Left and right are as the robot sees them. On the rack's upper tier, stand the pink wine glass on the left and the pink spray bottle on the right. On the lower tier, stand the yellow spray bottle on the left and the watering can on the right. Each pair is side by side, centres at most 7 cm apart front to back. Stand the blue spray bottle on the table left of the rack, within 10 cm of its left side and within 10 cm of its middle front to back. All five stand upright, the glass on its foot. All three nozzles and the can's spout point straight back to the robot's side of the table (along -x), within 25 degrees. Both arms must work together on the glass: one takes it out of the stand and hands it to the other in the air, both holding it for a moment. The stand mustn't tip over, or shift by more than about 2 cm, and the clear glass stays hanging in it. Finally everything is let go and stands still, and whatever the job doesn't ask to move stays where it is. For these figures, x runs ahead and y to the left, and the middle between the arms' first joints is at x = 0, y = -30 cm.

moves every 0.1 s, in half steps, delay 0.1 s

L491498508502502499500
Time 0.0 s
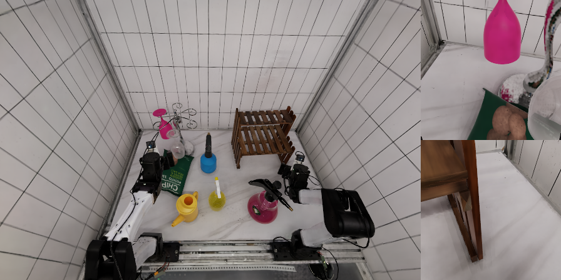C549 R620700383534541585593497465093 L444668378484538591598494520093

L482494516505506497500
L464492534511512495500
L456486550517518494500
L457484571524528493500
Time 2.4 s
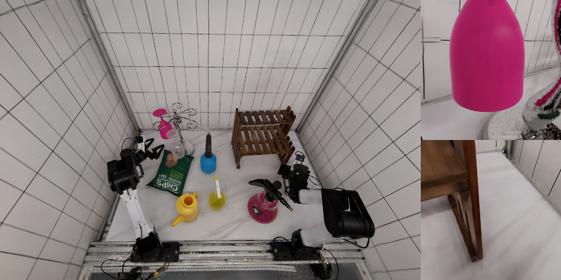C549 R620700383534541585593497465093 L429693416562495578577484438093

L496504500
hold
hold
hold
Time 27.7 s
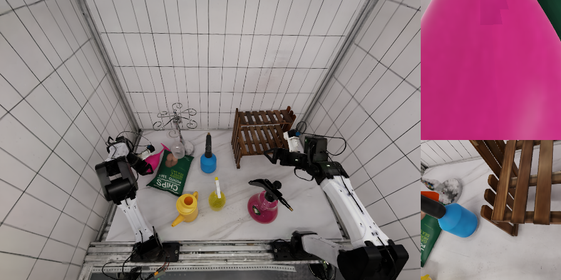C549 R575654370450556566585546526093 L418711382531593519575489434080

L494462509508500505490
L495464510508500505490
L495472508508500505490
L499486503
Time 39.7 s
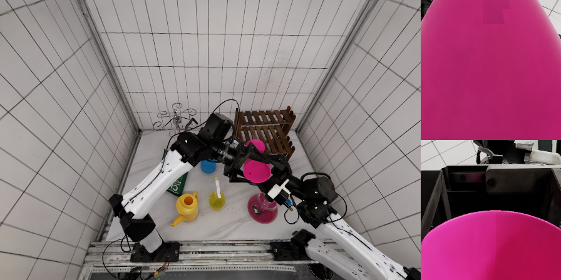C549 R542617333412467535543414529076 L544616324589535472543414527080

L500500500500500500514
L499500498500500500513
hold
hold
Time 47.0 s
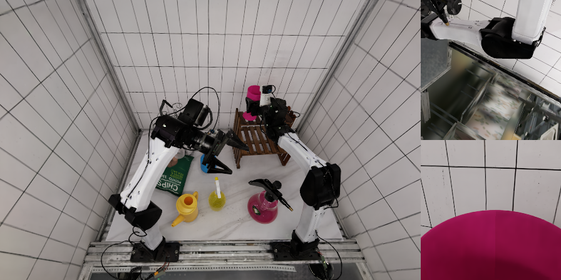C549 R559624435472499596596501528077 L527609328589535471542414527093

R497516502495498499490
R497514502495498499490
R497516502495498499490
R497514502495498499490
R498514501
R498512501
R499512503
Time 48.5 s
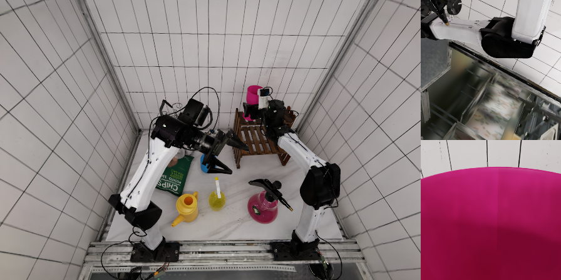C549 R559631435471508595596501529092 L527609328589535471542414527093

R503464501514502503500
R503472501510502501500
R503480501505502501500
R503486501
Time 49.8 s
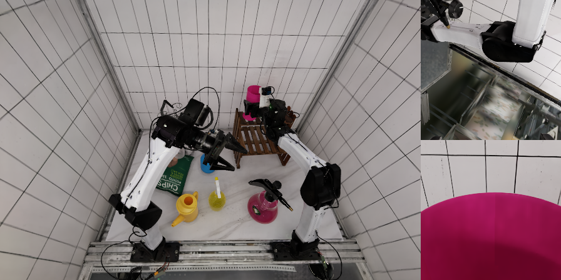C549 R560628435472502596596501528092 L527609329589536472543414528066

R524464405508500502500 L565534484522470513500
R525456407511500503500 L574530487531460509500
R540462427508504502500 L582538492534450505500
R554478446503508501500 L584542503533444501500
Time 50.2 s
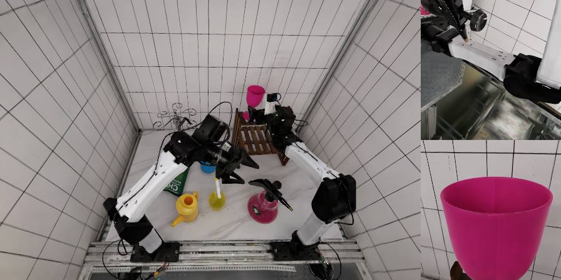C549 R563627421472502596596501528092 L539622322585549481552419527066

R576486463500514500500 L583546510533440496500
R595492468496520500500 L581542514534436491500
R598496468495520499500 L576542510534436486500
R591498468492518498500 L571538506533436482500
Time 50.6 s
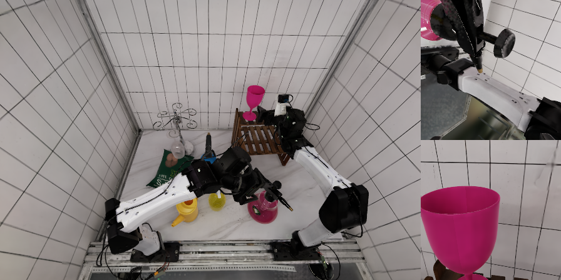C549 R575623417480500598598501520092 L552638316582557504554420527066

R569504472492512498500 L562530506534436479500
R551510476492510498500 L557526505532438476500
R527516479493504500500 L548524510528442476500
R510516482493500500500 L541530510522448479500
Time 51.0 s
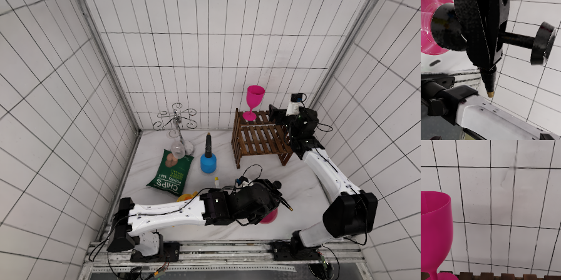C549 R586621415488501599599501512092 L561649310580554526548416527066

R506514482493500500500 L529518513519456481500
R503510482 L519504512517464482500
R503506482 L508488514514472484500
R503504482 L503482512509480488500
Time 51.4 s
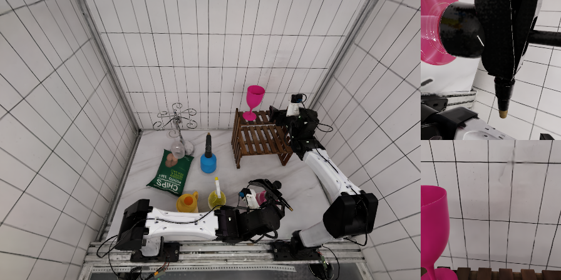C549 R587622415488503599599501512092 L567658309575547546539412527066

R503502486 L499482510506486491500
R502504492 L498488508506490494500
R502508499 L498490504504494495500
R498510501 L499492503504494495500
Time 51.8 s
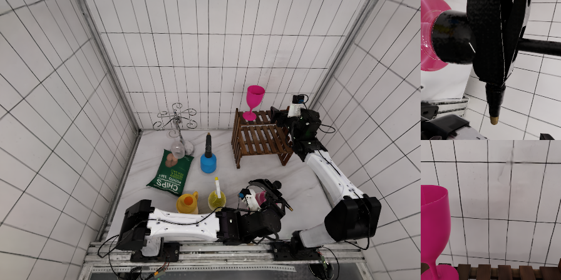C549 R587622413489504599599501511092 L567657310574543551534410527066

R498504501 L500496500
hold
hold
hold
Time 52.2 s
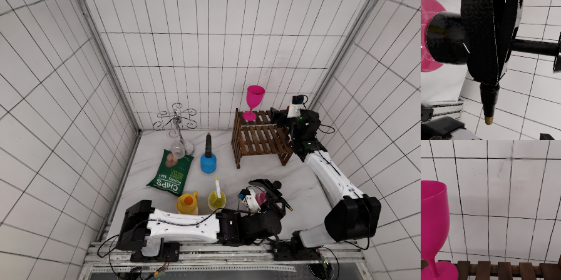C549 R588623413489505599599501511092 L567656310574541553532409526066

hold
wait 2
L513504506
L524508513
L540514523
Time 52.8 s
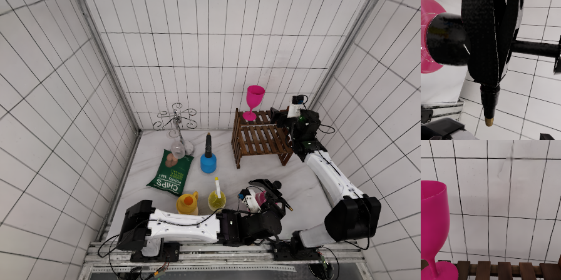C549 R588623413489505599599501511092 L568657310574541553532409526066

L545506524
L539490525500504493500
L534482521500506493500
L532480518500506493500
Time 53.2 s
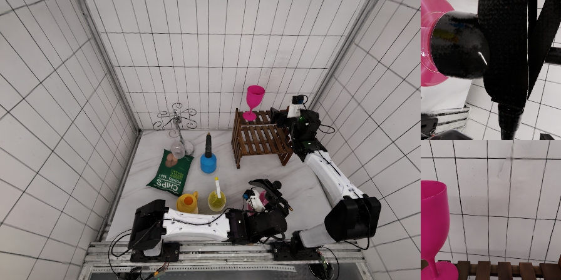C549 R588623413489505599599501511092 L573663313572544554535410527066

L532480518500506493500
L528484516501506495500
L523484514501504495500
L523482511501504495500
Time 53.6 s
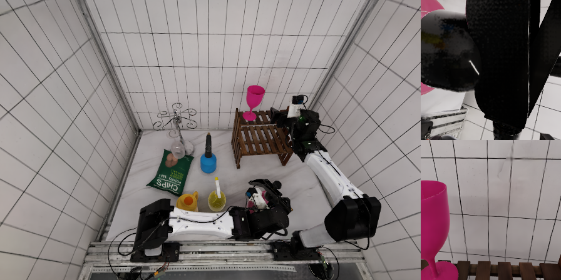C549 R588623413489505599599501511092 L576664315573543553534410527066

L523482511501504495500
L523482514501504495500
L520482514
L516480511
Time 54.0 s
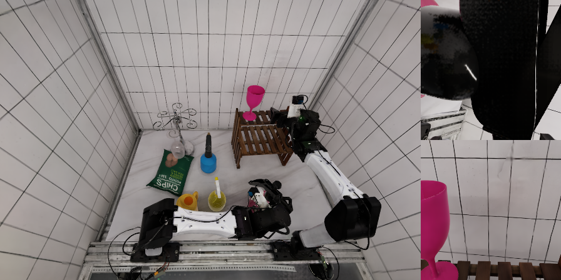C549 R588623413489505599599501511092 L578665316573543553534410527066

L514478508
L511476507
L510476505
L509478506
L509478506
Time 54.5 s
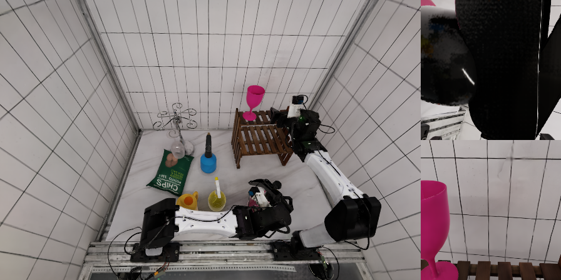C549 R588623413489505599599501511092 L579665317574543553533410527066

L509482506
L505488504
L503498501
L502502499
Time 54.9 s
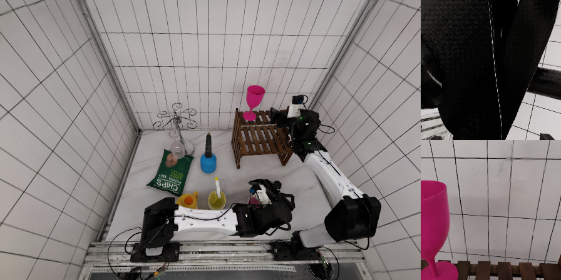C549 R588623413489505599599501511092 L580662318575541552532409526066

hold
hold
hold
hold
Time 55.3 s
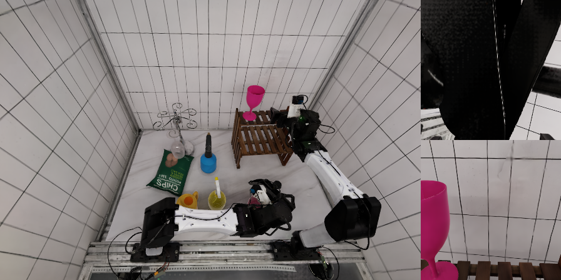C549 R588623413489505599599501511092 L580662318575541552532409526066

hold
L500500500500500500460
L500498500500500500460
L500498500500500500460
L500500500500500500473
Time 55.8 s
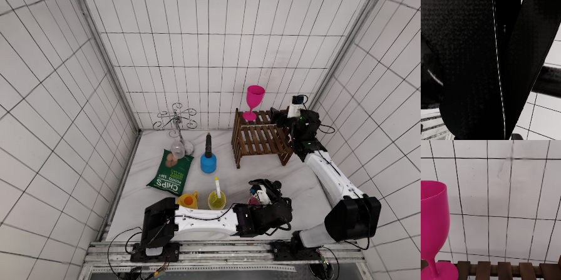C549 R588623413489505599599501511092 L580662318575541552532409526027

L498500501500500500483
L498498501500500500483
L498498501500500500483
L498486501
L498474501
L498460501
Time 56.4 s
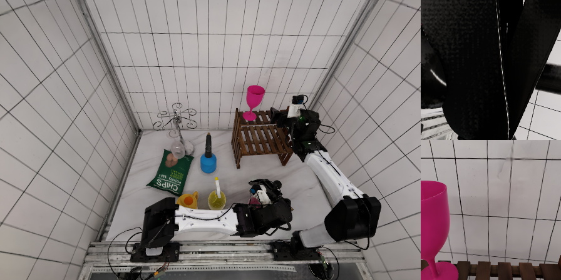C549 R588623413489504599599501511092 L580662317575542551533409526018

L500446500
L500446500
L497454499
L496470500
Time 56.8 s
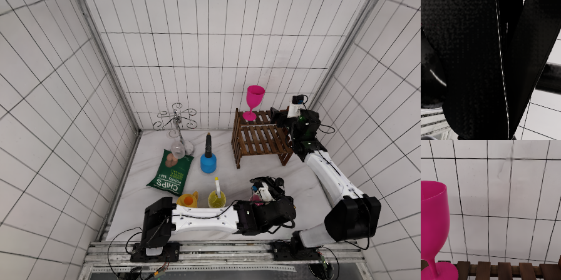C549 R588623413489504599599501511092 L580657318575542551533409526018

L496480500
L496480500
L497478499
L498476501
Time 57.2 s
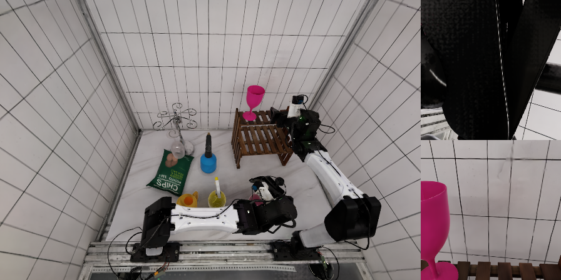C549 R588623413489504599599501511092 L580657318574544551535410526018

L500474500501498495490
L500476500501498495490
L498480501
L497488499
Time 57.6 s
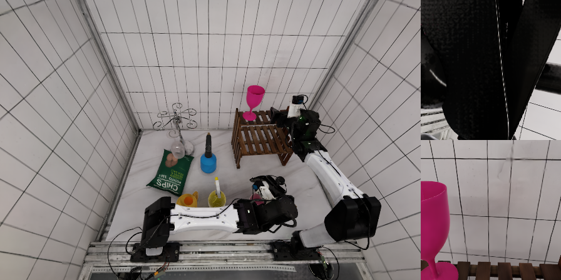C549 R588623413489504599599501511092 L580655318574543551534410526018

L496492500
L496492500
L496492500
L497492499
L497492499
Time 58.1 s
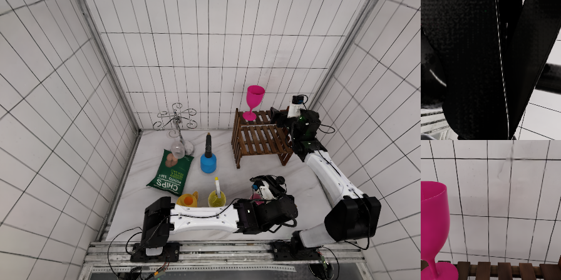C549 R588623413489504599599501511092 L580655318574543551534410526018

L497492502
L498494501
L498494501
hold
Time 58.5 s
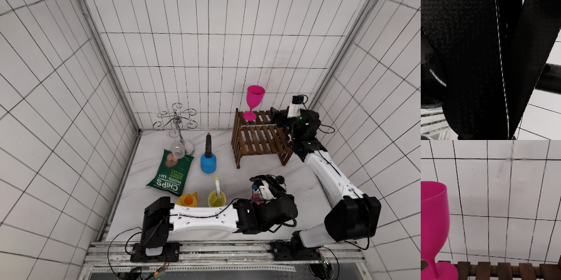C549 R588623413489504599599501511092 L580654318574542552533409526018

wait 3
L499496522501498502490
L498492543501496502490
L495490580502492503490
L495492611502490508490
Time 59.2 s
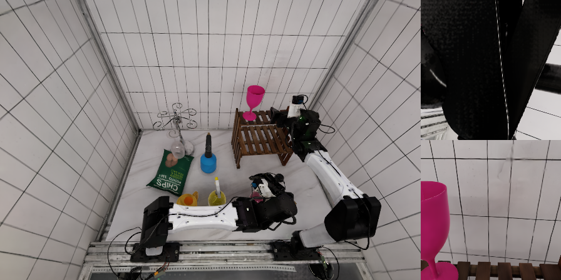C549 R588623413489504599599501511092 L579652321574541554531409527018

L492508629500490512490
L492528633499492517490
L493552615496496521490
L493560596495500522490
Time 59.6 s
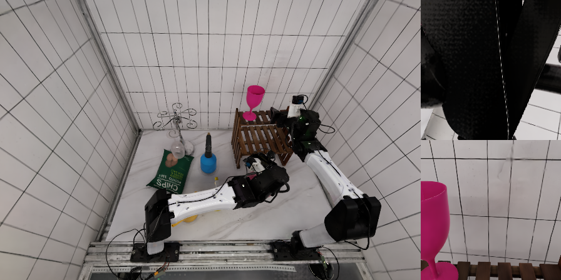C549 R588623413489504599599501511092 L575645344568538563526408528018

L498560569493502519490
L502556557492504517490
L507562535492506514490
L513572520493506511490
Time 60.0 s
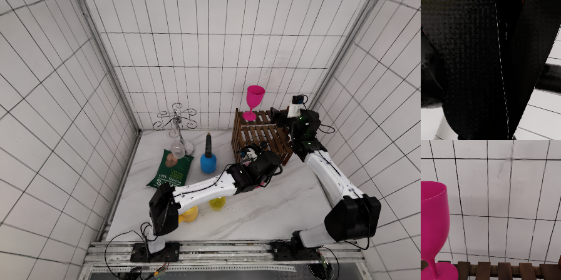C549 R588623413489504599599501511092 L572648357563543565529410531018

L513582506493508511490
L514590501495508510490
L514592501495506510490
L515582502497506507490
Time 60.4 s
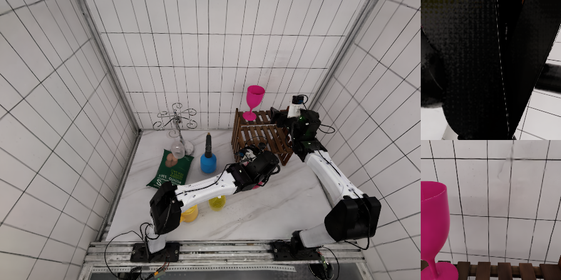C549 R588623413489504599599501511092 L571654358562545564531411533018

L516562504499506505490
L516550504498506504490
L515542505499506505490
L515544505499506505490
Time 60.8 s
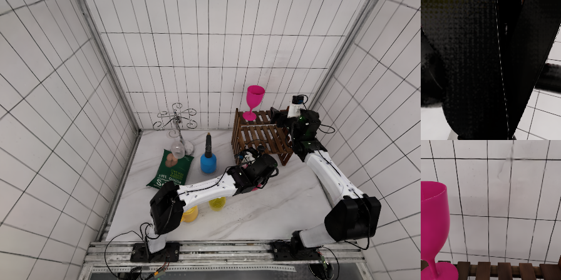C549 R588623413489504599599501511092 L572658358562546564531411533018

L514546503497506507490
L512548504497504507490
L509546504497504507490
L504532502497502507490
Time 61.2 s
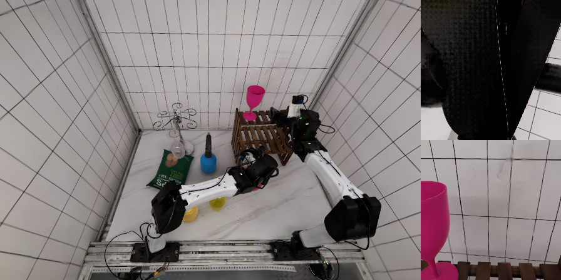C549 R588623413489504599599501511092 L573659358563545563531411533018

L503512501
hold
hold
hold
L500498500500500500540
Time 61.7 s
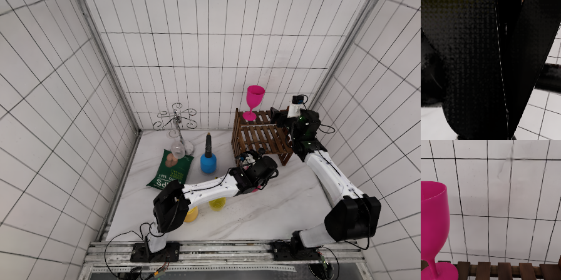C549 R588623413489504599599501511092 L573663359562548562534412533018

L500498500500500500540
L500498500500500500539
L499502498498500501510
L499502498498500501505
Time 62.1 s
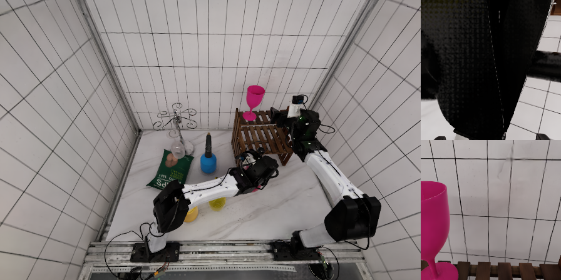C549 R588623413489504599599501511092 L574663359563547562534412533063

L497504499
L497504499
L497506499
L497506499
L497506499
L499506498
L499504498
L499504498
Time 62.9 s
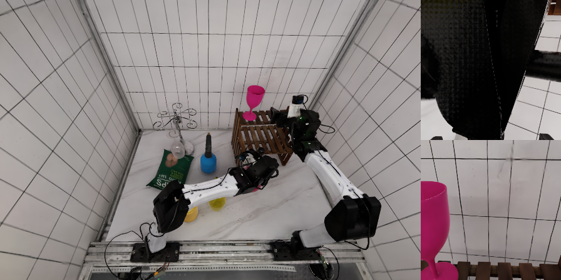C549 R588623413489504599599501511092 L574663359563547562534412533065

hold
hold
R498508482501494502482 L487492487
R495514465501488502482 L474482476
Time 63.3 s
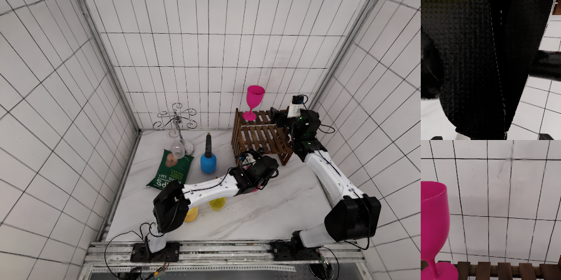C549 R587623413488504599599501512088 L573663359563548562534412533065

R492528432502476503490 L455470457
R488532404503468505500 L438452441
R483532377508458509500 L435440444504498500500
R472532362512450512500 L439442450507498500500
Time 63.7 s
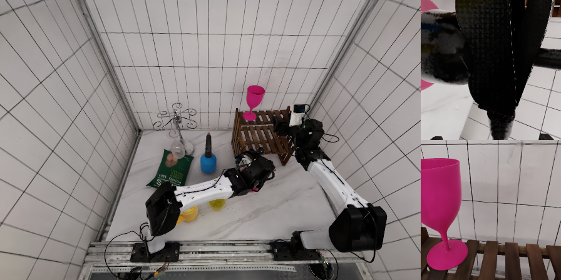C549 R587630403479506598598502521075 L567660354562549561535413534065

R464542356510446513500 L436460480510496505528
R458546355510442513500 L430480508510496513528
R453554358509442511500 L414482532515494517515
R449562360508442509500 L399474550519494519500
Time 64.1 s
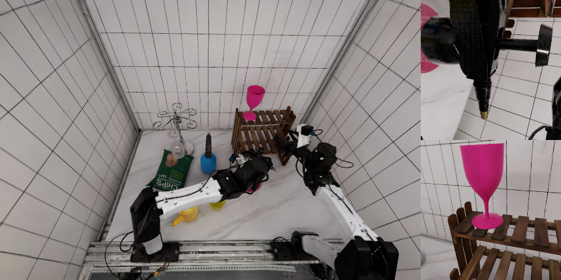C549 R585637382458500591590506542075 L559652351562547563535412531093

R449570374507446507500 L396470549519494519500
R450574388503452505500 L407466540520498518500
R462572411502460503500 L431476521517502516500
R470568427501468502500 L446488512512504516500
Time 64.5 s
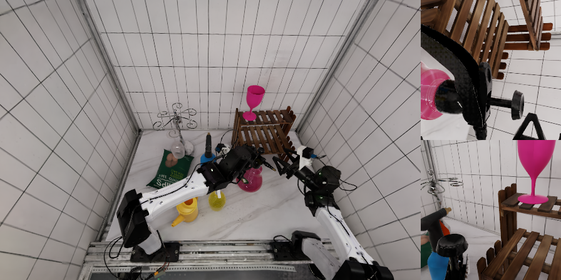C549 R580649364438496578578507562075 L544647360555545570539412526093

R482556448500476500500 L469498503507504512500
R488548461500482500500 L484502496505504509500
R491528473500488500500 L490504492503504505500
R493520481498492501500 L492504491503504505500
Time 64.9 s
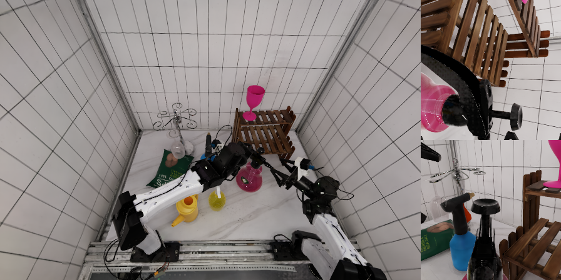C549 R577657357430495571571506570075 L540646363554545572543412523093

R495514489 L492502491
R498516492 L490500492
R499518494494500501500 L493498493
R501520495492500502500 L497496495
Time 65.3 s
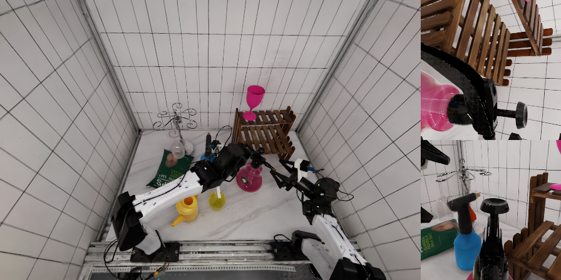C549 R577656356428494569569504572075 L539646362554545571545413522093

R501518495494500501500
R501514497494500501500
R499508498
R499504498
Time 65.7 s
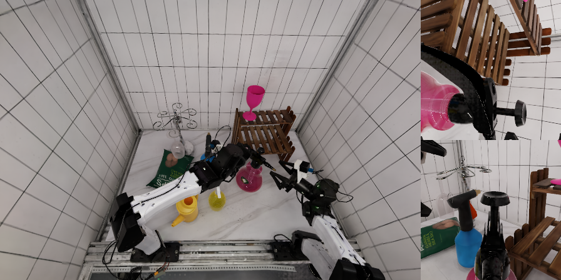C549 R577658355428495569569506572075 L539646361554545571545413521093

hold
hold
hold
hold
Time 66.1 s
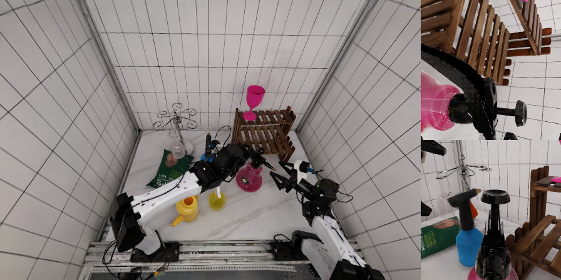C549 R577659355428496569569507572075 L539646361554545571545413521093

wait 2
R491500508
R480500517499502498500
R469506530
R467506541501506497500
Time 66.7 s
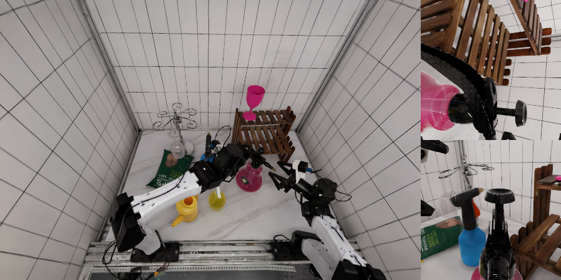C549 R574659355427497568568509573075 L539646361554545571545413521093

R480500540504510495500
R486486539511512495500
R490472534518510496500
R488474533518508496500
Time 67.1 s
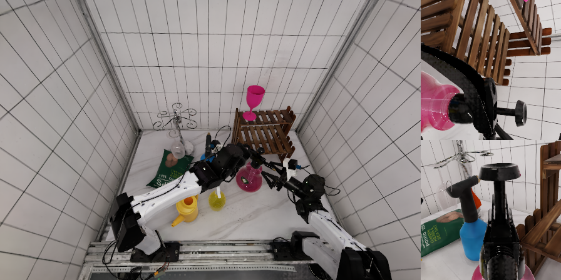C549 R569666359427502568568515572075 L539646361554545571545413521093

R490474530518508496500
R492468526520506497500
R493466523520506497500
R493466523520504497500
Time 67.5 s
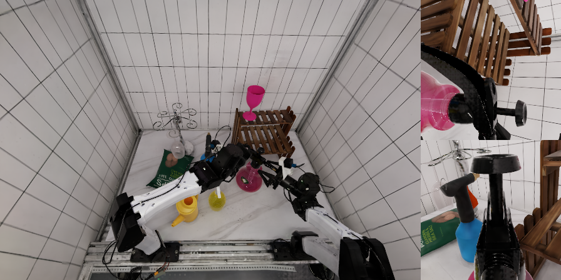C549 R567668362428503569569514571075 L539646361554545571545413521093

R490466522520504497500
R492468521518504498500
R494466518518504498500
R498464515517504497500
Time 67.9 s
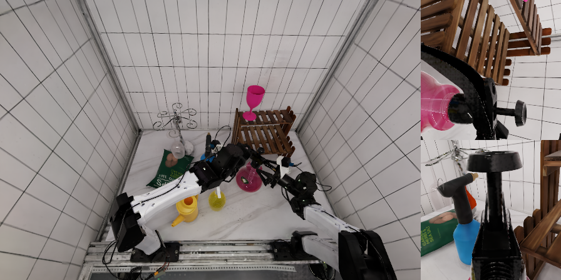C549 R565668364428502570569514571075 L539646361554545571545413521093

R501464513517502497500
R500466512515502498500
R499470510515502498500
R499472510513502499500
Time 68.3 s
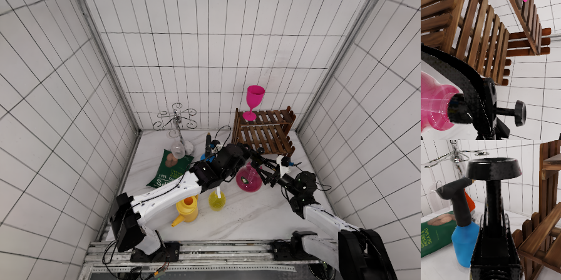C549 R565667364429501570570512571075 L539646361554545571545413521093

R500474507512502497500
R500482504509502499500
R499492503
hold
